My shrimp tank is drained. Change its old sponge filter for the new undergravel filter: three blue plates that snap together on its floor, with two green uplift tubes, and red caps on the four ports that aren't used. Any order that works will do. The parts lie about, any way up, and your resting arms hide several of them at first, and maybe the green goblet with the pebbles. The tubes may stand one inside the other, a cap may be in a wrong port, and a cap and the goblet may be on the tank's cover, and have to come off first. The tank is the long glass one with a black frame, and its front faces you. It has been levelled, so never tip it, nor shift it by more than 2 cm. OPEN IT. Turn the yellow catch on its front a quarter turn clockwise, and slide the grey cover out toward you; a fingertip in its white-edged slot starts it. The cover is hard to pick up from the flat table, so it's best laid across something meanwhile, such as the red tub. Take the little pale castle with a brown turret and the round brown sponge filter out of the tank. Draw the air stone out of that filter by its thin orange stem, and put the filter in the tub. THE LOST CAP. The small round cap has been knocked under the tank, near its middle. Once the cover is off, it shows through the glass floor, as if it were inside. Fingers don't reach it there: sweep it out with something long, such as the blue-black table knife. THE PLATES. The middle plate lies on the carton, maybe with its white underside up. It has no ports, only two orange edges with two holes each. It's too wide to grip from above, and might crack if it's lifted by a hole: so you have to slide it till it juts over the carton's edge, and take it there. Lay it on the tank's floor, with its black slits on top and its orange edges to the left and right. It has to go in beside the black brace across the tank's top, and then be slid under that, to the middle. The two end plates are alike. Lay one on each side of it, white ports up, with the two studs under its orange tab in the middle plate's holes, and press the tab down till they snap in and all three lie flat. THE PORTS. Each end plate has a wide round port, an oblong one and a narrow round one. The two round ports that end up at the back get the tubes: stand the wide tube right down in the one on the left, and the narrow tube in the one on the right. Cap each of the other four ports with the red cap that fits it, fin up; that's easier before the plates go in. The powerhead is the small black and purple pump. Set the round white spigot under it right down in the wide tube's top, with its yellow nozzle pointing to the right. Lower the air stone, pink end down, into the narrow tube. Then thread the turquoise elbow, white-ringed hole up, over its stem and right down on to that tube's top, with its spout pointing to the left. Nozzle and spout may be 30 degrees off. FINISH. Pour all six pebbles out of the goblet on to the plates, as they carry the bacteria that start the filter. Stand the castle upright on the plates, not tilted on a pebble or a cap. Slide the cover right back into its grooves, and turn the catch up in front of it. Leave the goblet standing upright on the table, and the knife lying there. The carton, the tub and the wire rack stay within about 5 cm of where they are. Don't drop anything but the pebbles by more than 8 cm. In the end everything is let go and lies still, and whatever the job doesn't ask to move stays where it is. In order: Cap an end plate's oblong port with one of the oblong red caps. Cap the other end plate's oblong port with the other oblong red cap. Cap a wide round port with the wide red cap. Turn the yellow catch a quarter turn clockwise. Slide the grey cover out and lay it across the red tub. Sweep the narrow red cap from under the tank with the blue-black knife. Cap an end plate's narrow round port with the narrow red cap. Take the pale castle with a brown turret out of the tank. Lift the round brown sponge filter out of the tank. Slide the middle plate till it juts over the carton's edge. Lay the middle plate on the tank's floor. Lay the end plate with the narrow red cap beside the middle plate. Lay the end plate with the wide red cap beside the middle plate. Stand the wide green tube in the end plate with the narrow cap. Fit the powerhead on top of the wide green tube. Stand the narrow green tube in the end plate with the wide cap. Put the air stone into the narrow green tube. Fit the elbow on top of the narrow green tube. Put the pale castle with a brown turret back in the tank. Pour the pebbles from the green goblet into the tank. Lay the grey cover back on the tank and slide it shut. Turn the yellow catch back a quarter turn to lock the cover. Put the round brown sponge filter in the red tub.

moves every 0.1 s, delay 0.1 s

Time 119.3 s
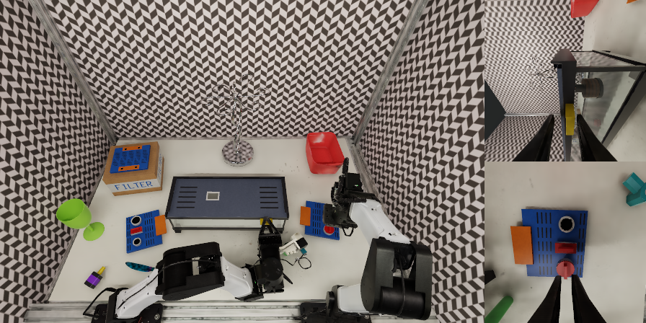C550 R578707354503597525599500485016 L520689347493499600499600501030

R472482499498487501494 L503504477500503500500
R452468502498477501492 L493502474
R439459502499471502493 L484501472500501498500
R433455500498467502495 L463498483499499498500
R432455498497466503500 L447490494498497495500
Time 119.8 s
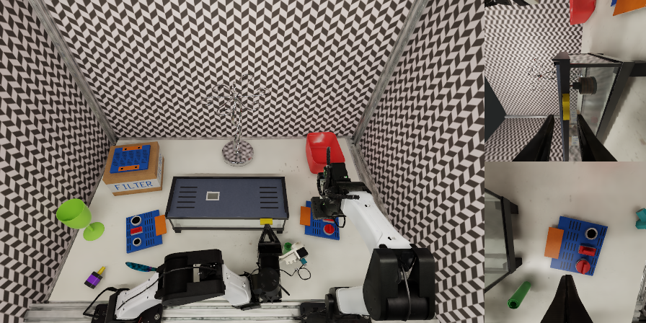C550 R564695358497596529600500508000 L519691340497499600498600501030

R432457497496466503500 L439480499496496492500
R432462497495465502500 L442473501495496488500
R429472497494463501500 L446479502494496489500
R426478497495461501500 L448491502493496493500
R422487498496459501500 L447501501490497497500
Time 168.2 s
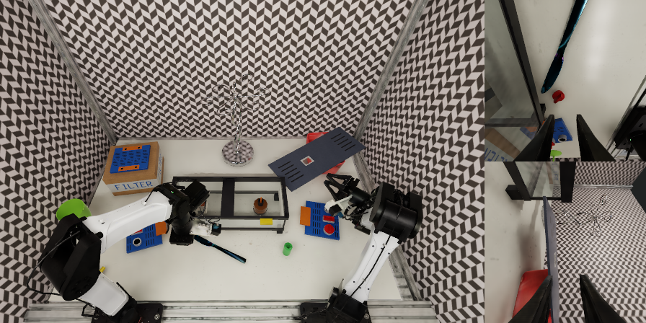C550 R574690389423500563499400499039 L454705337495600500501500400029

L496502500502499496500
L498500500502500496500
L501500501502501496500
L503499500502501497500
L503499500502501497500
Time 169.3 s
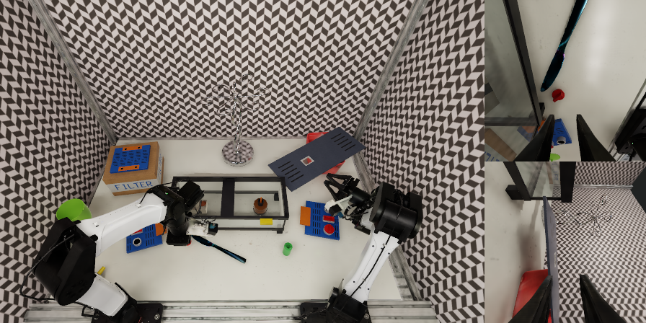C550 R574690389423500563499400499039 L453705337499600501502501400029

hold
hold
hold
L494497494502509503500
L489494487503518507500
L482487479506530510500
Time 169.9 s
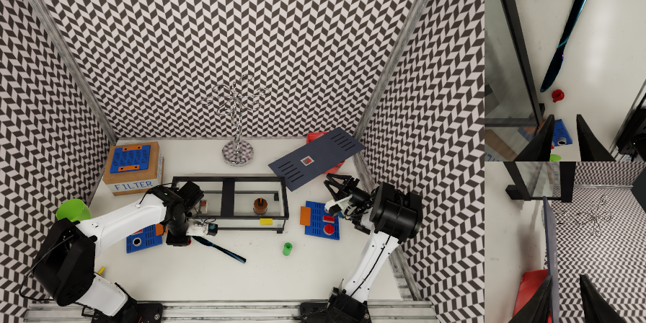C550 R574690389423500563499400499039 L452705336499600502499502400029

L478483474508538514500
L481485478509543516500
L485489485509544518500
L497499503509544519500
L506506516510544520500
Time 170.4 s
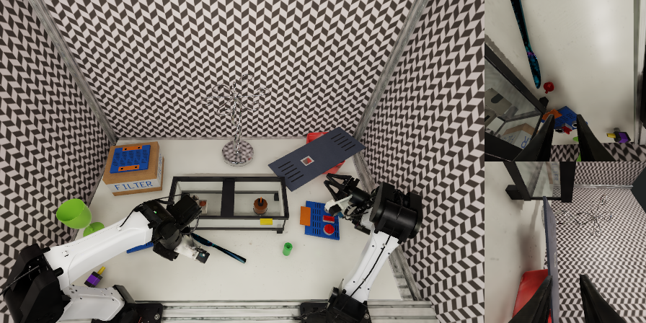C550 R574690389423500563499400499039 L449699327492598516453510412029

L513513527510541519500
L519518533509538517500
L511524529507526513500
L503527522505515508500
L499519514503508505500
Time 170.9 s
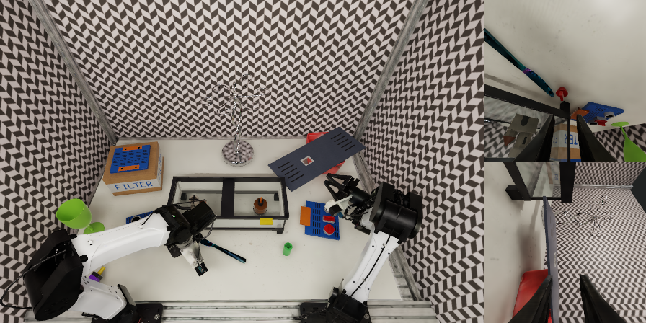C550 R574690389423500563499400499039 L454706334485595528418504442029

L499511509502504504500
L501504508502502503500
L499502506502501503500
L498502504502500503500
L497502504501500503500
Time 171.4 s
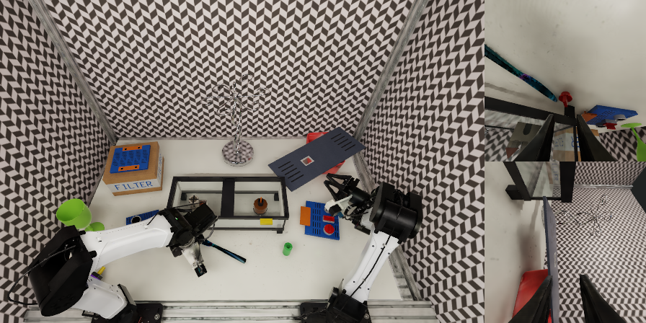C550 R574690389423500563499400499039 L454709336485594531415504447029

L498502503
L498502502
hold
hold
hold
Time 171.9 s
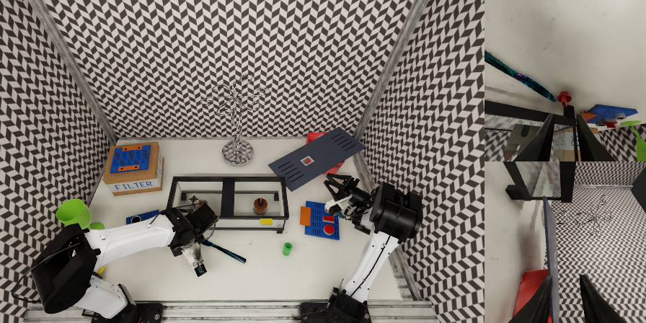C550 R574690389423500563499400499039 L453710336483593531415502447029

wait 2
L501505504501503499500
L501510507501505499500
L500514508501506499500
L500515506500506500500
L500514503500504500500
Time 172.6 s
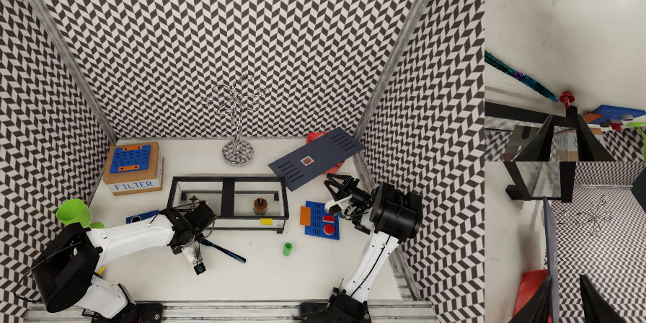C550 R574690389423500563499400499039 L453712339484593533414503450029

L499513501
L498512499
L496512499498500500500
L496512499
L497511498
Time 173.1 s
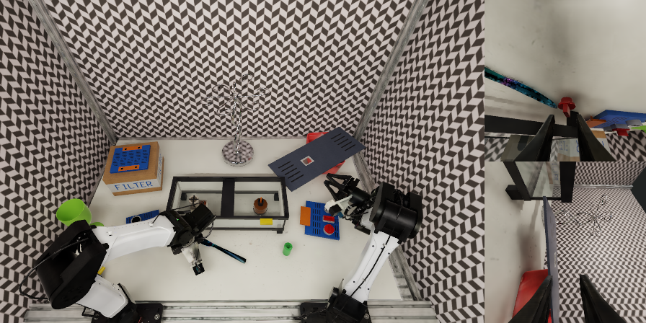C550 R574690389423500563499400499039 L452716340484593534413503452029

L498508496
L499506496
L500505496
L499505495
L499505495
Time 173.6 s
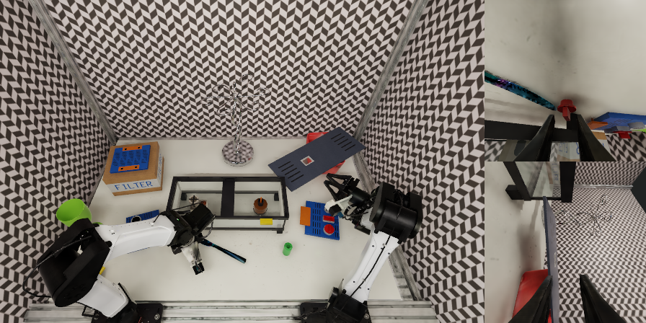C550 R574690389423500563499400499039 L452717340484593534413503451029

L499504495
L500502497
L500501498
hold
hold
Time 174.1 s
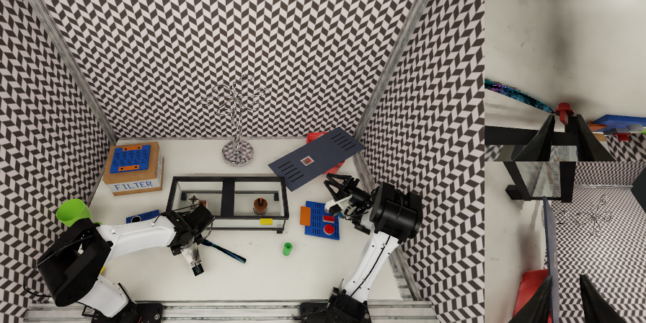C550 R574690389423500563499400499039 L451718339484593532413502451029

L500500499500500501494
L500500500500500501494
L500500500500500501488
L500499501501500500488
L501499501501500500490
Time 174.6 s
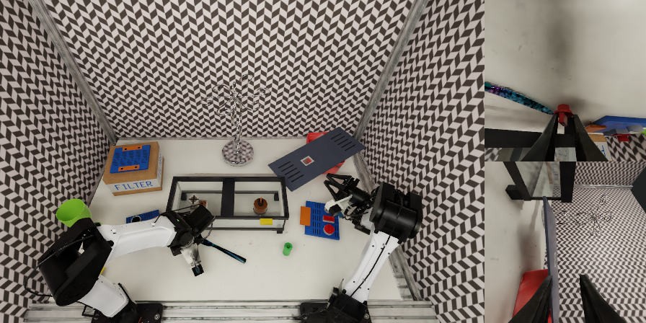C550 R574690389423500563499400499039 L451718339484593532413502451016

L501499501501500500493
L500499501501500500494
L500499501500500500495
hold
hold
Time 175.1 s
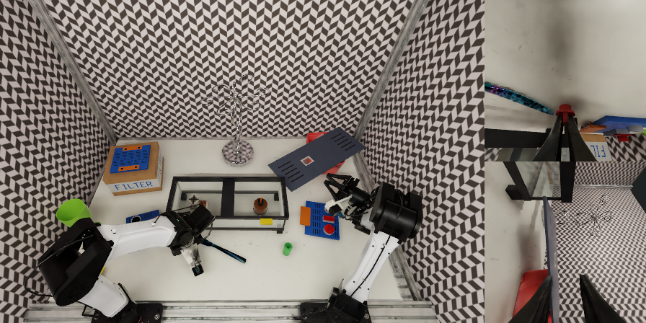C550 R574690389423500563499400499039 L451718339484593532413502451005

L501499501500500500504
hold
L501499501
L501499501
L501499501
L501499501
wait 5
L497485497
L495469495498499502500
L489457492498495501500
L484451489499491500500
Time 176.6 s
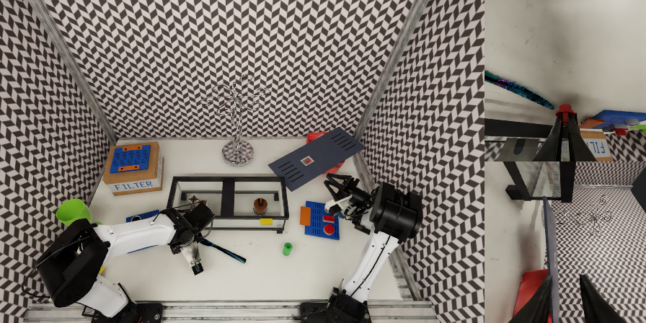C550 R574690389423500563499400499039 L452714340484594531413501451005

L463460475498480501500
L446470464497469502500
L430477461496459502500
L423480461496453503500
L423483477496450503500
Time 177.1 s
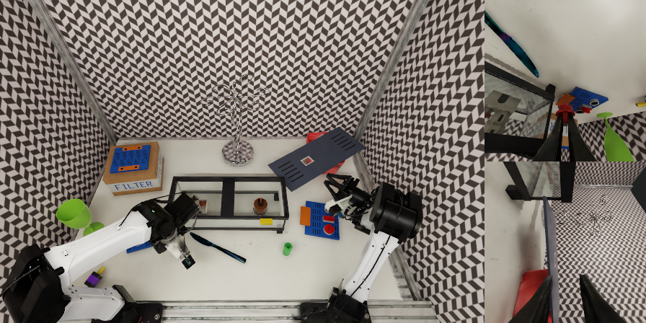C550 R574690389423500563499400499039 L438698334478594527432505427005

L429484493497449503500
L440488512498453502500
L452490525501457501500
L467506524501469501500
L477520518502478501500
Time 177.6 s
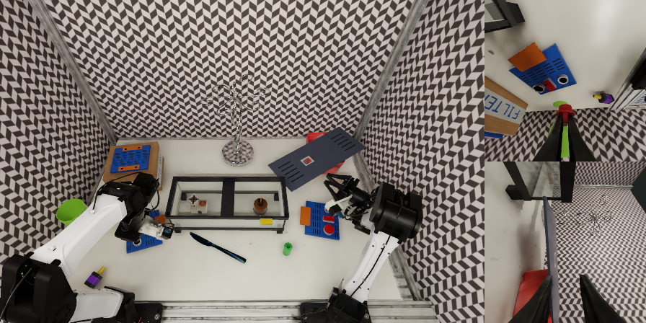C550 R574690389423500563499400499039 L412693338466594506489502401005

L489532509502488500500
L495538506503494500500
L497542500501497500500
L498541498500498500500
L498527500
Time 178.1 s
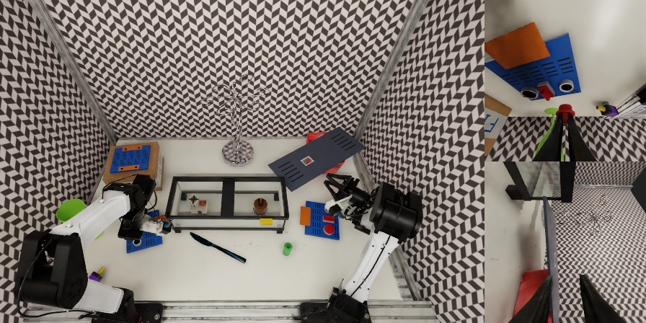C550 R574690389423500563499400499039 L408705340465594499502500400005

L499515501
L499505502503498500500
L499504499
L498504497
L498504496
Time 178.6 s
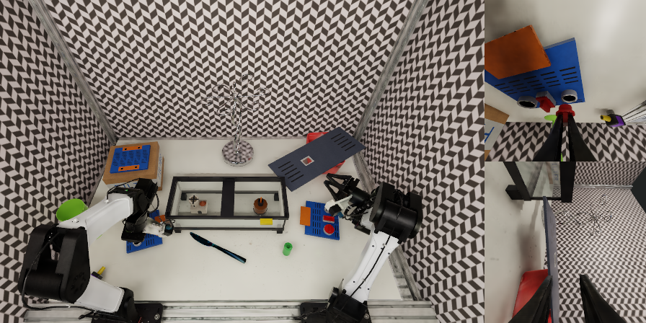C550 R574690389423500563499400499039 L408709341465594501503502400005

L498503496
L499501497
hold
hold
hold
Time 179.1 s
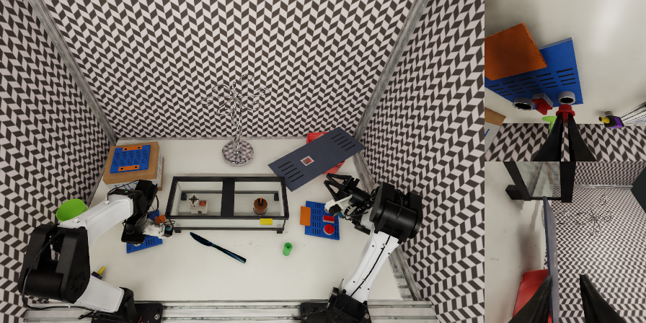C550 R574690389423500563499400499039 L408710340465594500504501400005

L498500500500500504500
L496500499501499508500
L496502499501499511500
L497503499500500513500
L499504499499501512500
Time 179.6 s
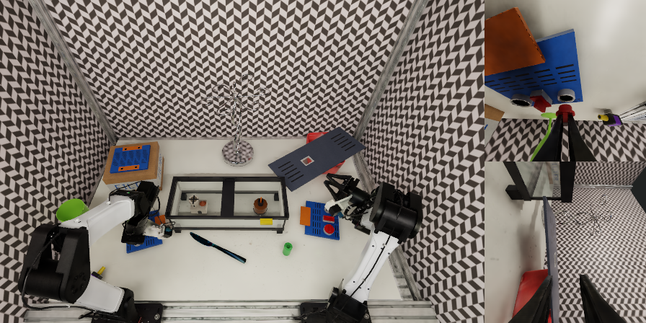C550 R574690389423500563499400499039 L407710340459591500506503400005

L499504499499501512500
L499503499499500509500
L498502500500500506500
L498501500500500503500
hold
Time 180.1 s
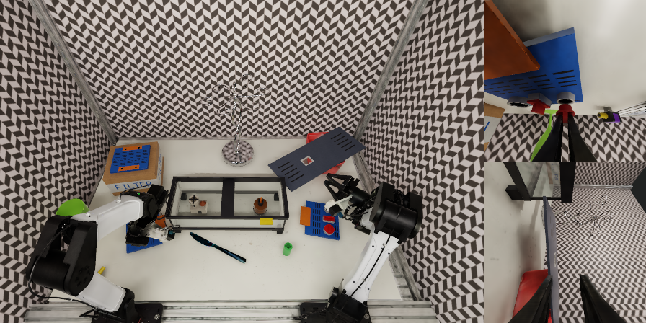C550 R574690389423500563499400499039 L406712339450586500505503400005

hold
hold
L500502500
L501504500
L501506500
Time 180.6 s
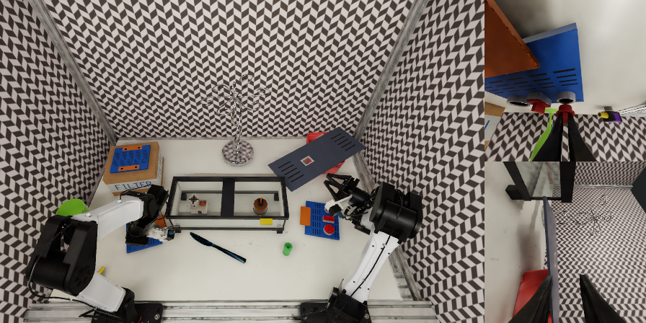C550 R574690389423500563499400499039 L406712339449586500505503400005

L501507499
L501504500
L501502500
hold
hold
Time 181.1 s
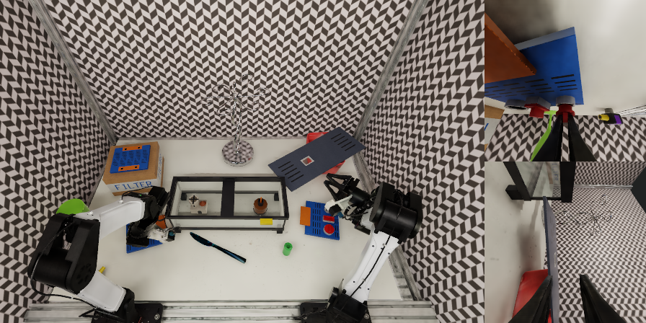C550 R574690389423500563499400499039 L406713339448586500505503400005

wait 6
L502502500
L503502500
L504502500
L505502499
L505501499
L506501500
